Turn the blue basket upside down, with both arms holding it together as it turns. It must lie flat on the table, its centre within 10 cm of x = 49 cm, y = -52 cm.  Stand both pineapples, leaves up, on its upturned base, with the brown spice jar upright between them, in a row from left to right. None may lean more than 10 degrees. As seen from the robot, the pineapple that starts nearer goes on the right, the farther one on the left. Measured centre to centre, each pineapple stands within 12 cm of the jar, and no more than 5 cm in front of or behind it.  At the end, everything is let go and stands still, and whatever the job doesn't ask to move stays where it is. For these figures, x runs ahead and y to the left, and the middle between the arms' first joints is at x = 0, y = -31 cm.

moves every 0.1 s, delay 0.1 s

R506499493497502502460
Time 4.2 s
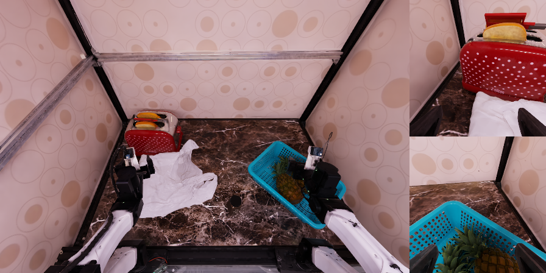C551 R606659346521537590598495479089 L427659347472526593596506527089

R511499486494505504460
R522496473486511509476
R528492464480515514500
R531494457474519518500
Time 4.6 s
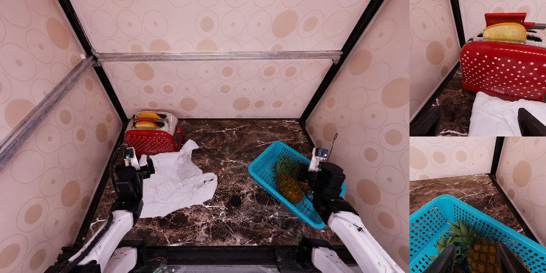C551 R611658341527544586596497472048 L427659347472526593596506527089

R528505452469520522500
R524518448465520524500
R522523446463520526500
R521523444464520526500
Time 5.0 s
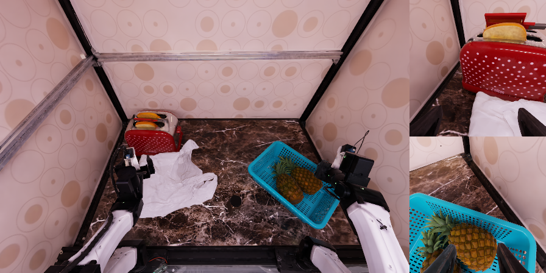C551 R624654330535568565587503450047 L427659347472526593596506527089

R520518444465520526500
R518522449469518524500
R515527454472516522500
R504529468480509516500
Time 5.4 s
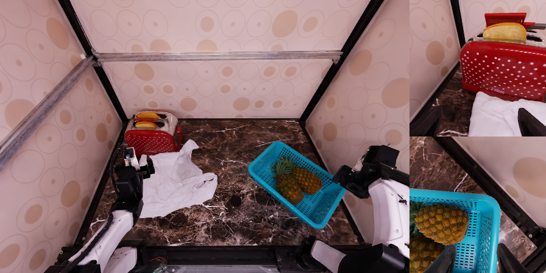C551 R635659317528591532571502430047 L427659347472526593596506527089

R498525482487504511500
R494513492494501506500
R494507494497500504500
R494505495497500503500
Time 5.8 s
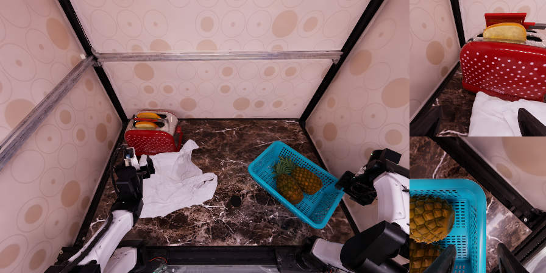C551 R637665312521596519566500425047 L427659347472526593596506527089

R494505495497500503500
R494505495497500503500
R495505494497500503500
R495505495497500503500
R496504496498500503500
R497503498
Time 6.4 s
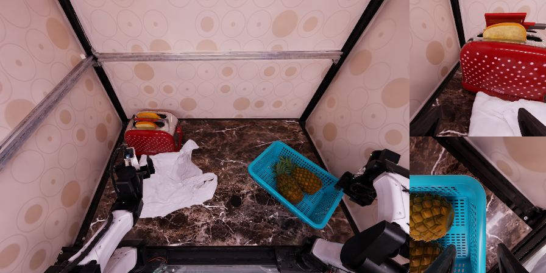C551 R636665311520597517566500425047 L427659347472526593596506527089

R498502499
hold
hold
hold
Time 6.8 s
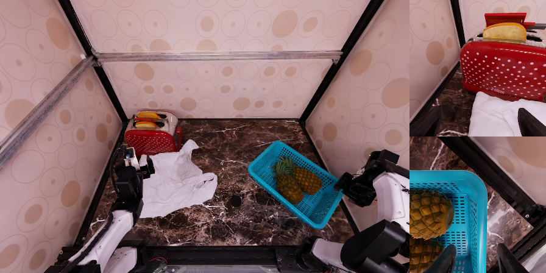C551 R635666311518597516566500425047 L427659347472526593596506527089

hold
R502505499
R504510499
R507519500
R512525503
R513524506502498497500
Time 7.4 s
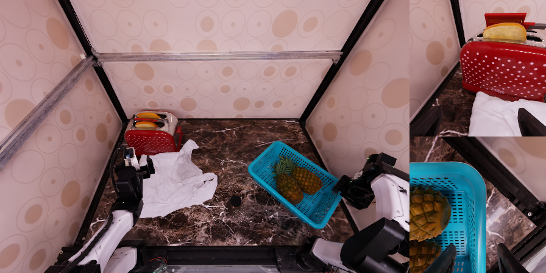C551 R635671309516598514566500424047 L427659347472526593596506527089

R513520509503498496500
R512512511504498496500
R512508510504498496500
R510504508504498496500
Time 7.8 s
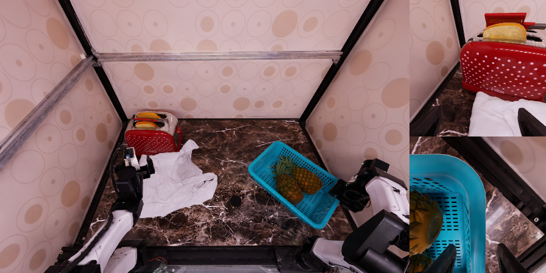C551 R637678309515598514566500425047 L427659347472526593596506527089

R508501506503499497500
R506498505502499497460
R506497505502499497460
R505497504502499498473
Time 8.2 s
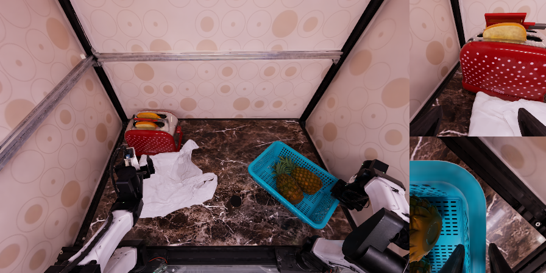C551 R637679310516598515566500425023 L427659347472526593596506527089

R505497504502499498482
R505498504502499498482
R505498504502499498482
R505498504
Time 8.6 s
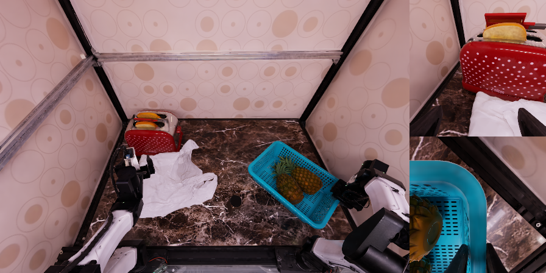C551 R638679310516597515567501425019 L427659347472526593596506527089

R504498503
R504498503
R503498502
R503498502
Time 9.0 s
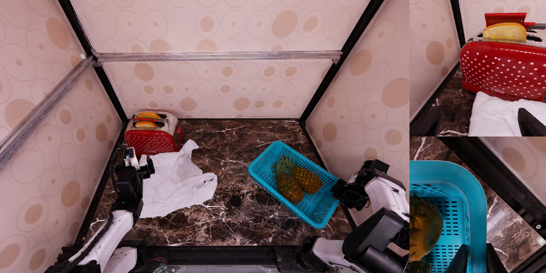C551 R638679311516597516567501426019 L427659347472526593596506527089

R503498502
R502498501
R502498501
R502498501
R502498501
R502498501
R502498501
R502498501
R502498501
R502498501
R502498501
R502498501
R502498501
R501499500
R501499500
hold
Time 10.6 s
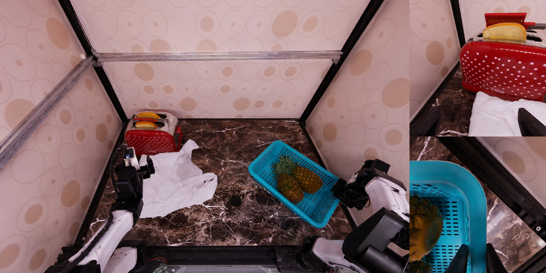C551 R638679311517597517568501426019 L427659347472526593596506527089

hold
R499500502
R497500505499499499490
R495500512499498499490
R492500517499496500490
R487502526499494500490
R482503530499492501490
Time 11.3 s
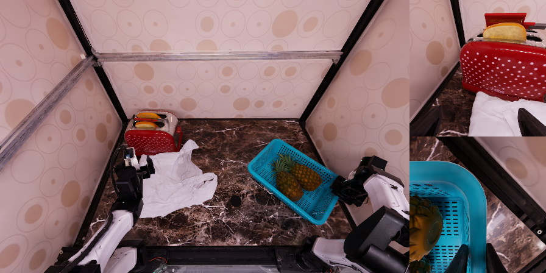C551 R638678315518597518569501428019 L427659347472526593596506527089

R476504536498490501490
R473504540498489502490
R471505542497489502490
R470505542497489502490
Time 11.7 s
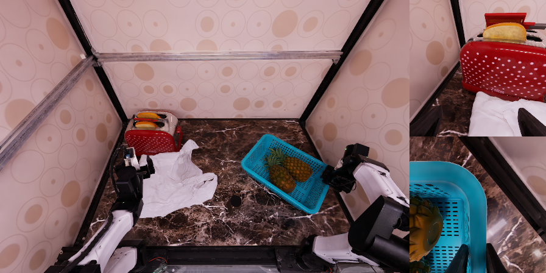C551 R633678329517596521576501435019 L427659347472526593596506527089

R469505541497488502490
R469505540497488502490
R468505540496488502490
R468506539496488502490
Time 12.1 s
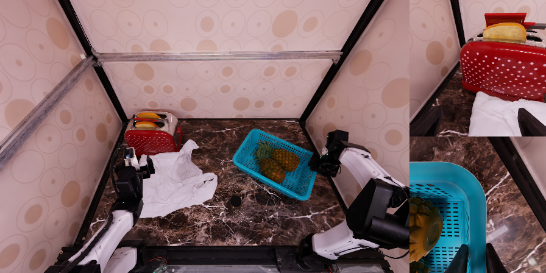C551 R626677345515596524583501444019 L427659347472526593596506527089

R466506538495488502490
R466507535494488502490
R465508533494488502490
R464509532493488502490
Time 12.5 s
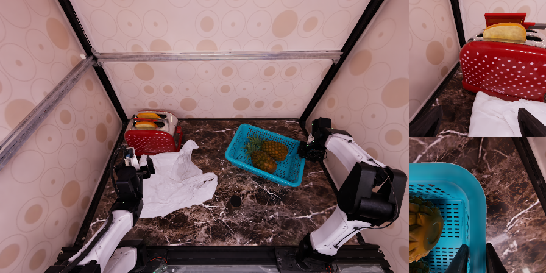C551 R618677362513595527589501455019 L427659347472526593596506527089

R463509531493488502490
R463510531492487502490
R463510527492487502490
R465510524492487502490
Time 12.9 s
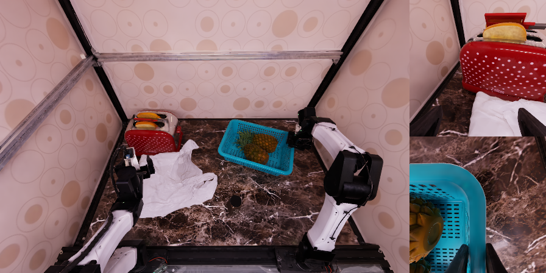C551 R610676377511595529593501464019 L427659347472526593596506527089

R468511515491488502490
R471512509491489502490
R476513501491491502490
R479513496491492502490
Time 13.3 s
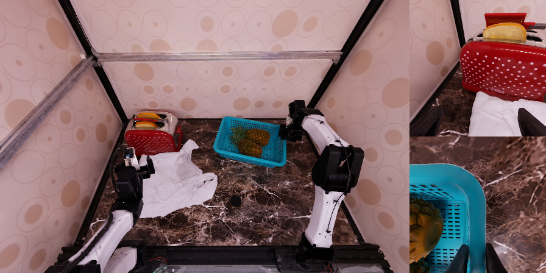C551 R604676388509595531596501471018 L427659347472526593596506527089

R482513491491493502490
R483514488490494502490
R484514486491495502529
R484515485491495502529
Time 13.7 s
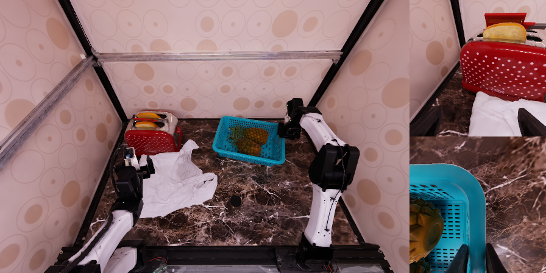C551 R603675390508595531596501472020 L427659347472526593596506527089

R485515485491495502523
R486515485491495502500
R488515485491496502500
R492514487492497502500
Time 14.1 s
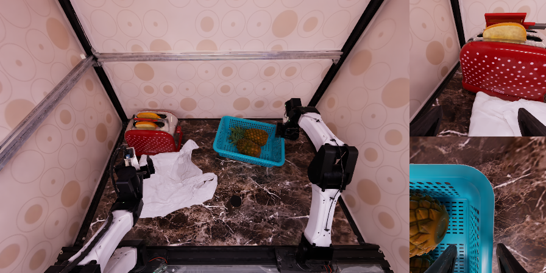C551 R601676390508595530597500474046 L427659347472526593596506527089

R496512490493498501500
R498509493496498501500
R499504496
R499500499
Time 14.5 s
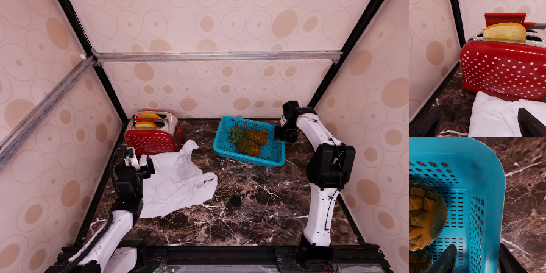C551 R600679387506597523597499476046 L427659347472526593596506527089

R500497501
R500497502
R500497502
R500497502
R500497502
R500497502
R500497502
R500497502
R500497501
R500497501
R500497501
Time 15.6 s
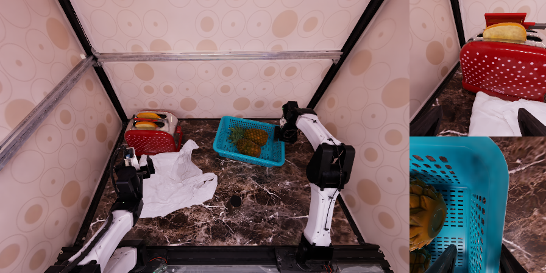C551 R600680386506597523597500477046 L427659347472526593596506527089

R500496501
R500496501
R500496501
R500496501
R500496501
R500496501
R500496501
R500496501
R500496501
R500496501
R500486498
R499477495
R483461493502491498500
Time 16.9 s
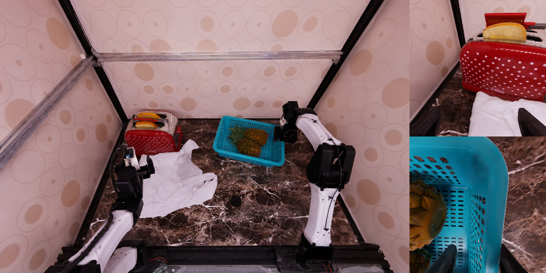C551 R599679387506597524597500477046 L427659347472526593596506527089

R468451490503480497500
R446460493504469494511
R432475496504462493511
R429495500503459492506
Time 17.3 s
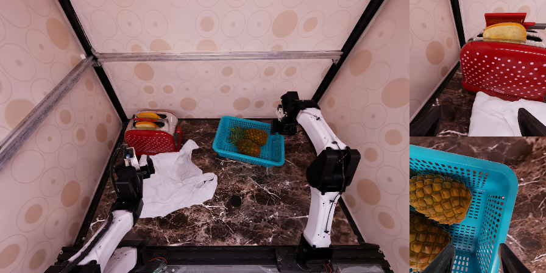C551 R588663387503594533600498497053 L427659347472526593596506527089

R432506504504458491500
R434511511506458491500
R433514517508458491500
R438526523507461492500
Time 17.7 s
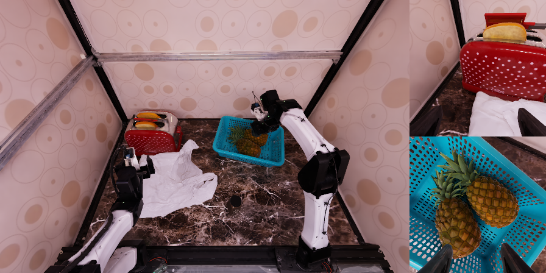C551 R564659386494592539592490539056 L427659347472526593596506527089

R443542528505465492500
R464551525501476493500
R482551520499486495500
R495537513499493497500
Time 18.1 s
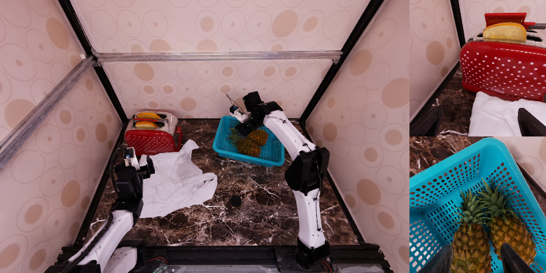C551 R548665392486590542573481565056 L427659347472526593596506527089

R499525510499497498500
R500524506
R501525504497499499500
R501526504496500499500
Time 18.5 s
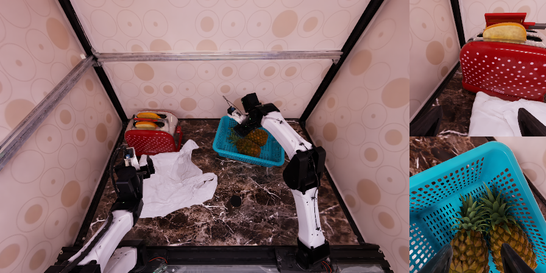C551 R547666394485589543570479568056 L427659347472526593596506527089

R501526503496500499500
R502525502496500498500
R502520501496500499500
R502511500
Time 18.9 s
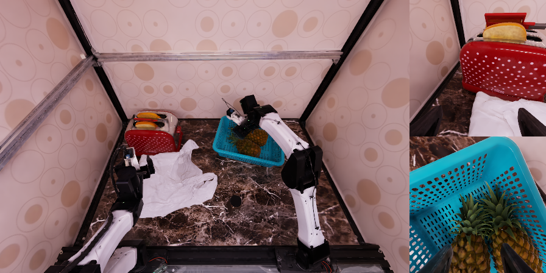C551 R546671395485590541570480569056 L427659347472526593596506527089

R501503499
hold
R501498499
R501498500
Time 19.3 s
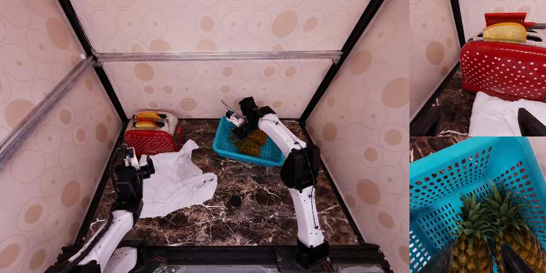C551 R546673395485591540569481569056 L427659347472526593596506527089

R501497500
R501497500
R501497500
R501498500
R501497500
R500497500
R500498500
R500497500
R500497500
R500498500
R500498500
R500498500
R499504501501502500500
R498509502501503500500
R495524505501507500500
R493536509501511500500
R493541514501510499500
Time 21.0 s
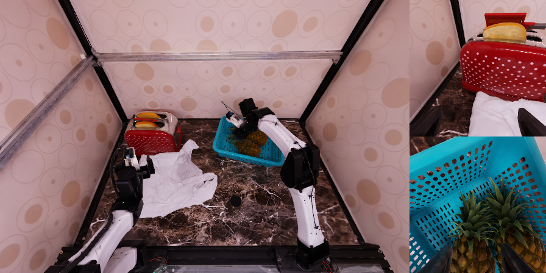C551 R546676395486591540571482568056 L427659347472526593596506527089

R491544517501507499500
R492543515500504499500
R492534514501503499500
R493520513503502499500
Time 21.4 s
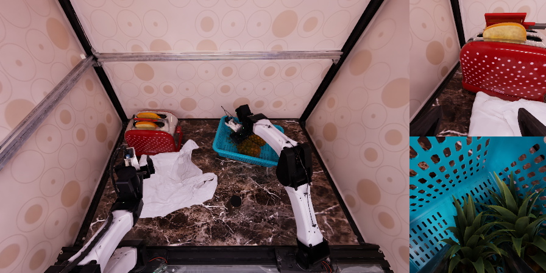C551 R546688398488592538575483564056 L427659347472526593596506527089

R493512513504502500500
R494508510504502499500
R495509507502502499500
R495510504501502499460
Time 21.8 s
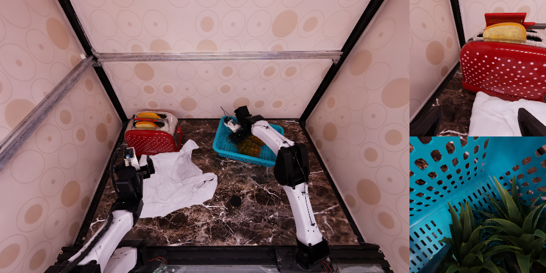C551 R545690401488591540575482563056 L427659347472526593596506527089

R495510503501502499460
R496510502501501499463
R496510502501501499480
R496510501500501499482
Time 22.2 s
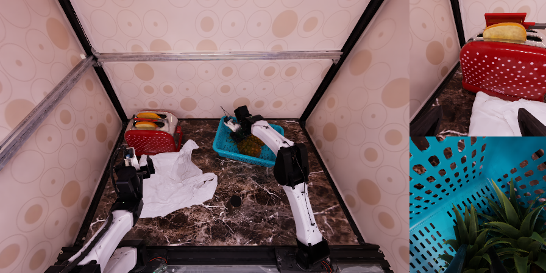C551 R545690401488590541576481563019 L427659347472526593596506527089

R497510500500501499482
R498510500499500499482
R499509500
R499508499
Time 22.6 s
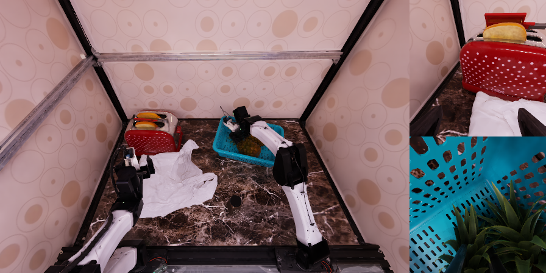C551 R544690402490590543576479562019 L427659347472526593596506527089

R500507499
R500507499
R500507499
R501506499
R501506499
R500506499
R501496499
R501486499
R501460499499501500490
